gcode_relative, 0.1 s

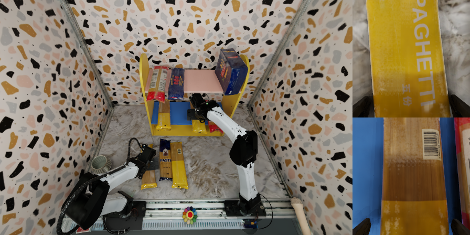R 482 -92 171, 54 -3 -84, -3 -100 1, 94. L 239 225 15, 46 5 -88, 8 -100 -1, 94. Camera -126 59 880, 65 -2 -76, -1 -100 1

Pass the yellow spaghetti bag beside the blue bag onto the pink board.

T1 G91 G1 X0.0 Y0.0 Z0.0 A0.1 B0.0 C-0.1 S95.0
T2 G91 G1 X0.0 Y0.0 Z0.0 A-0.1 B0.1 C-0.1 S90.6
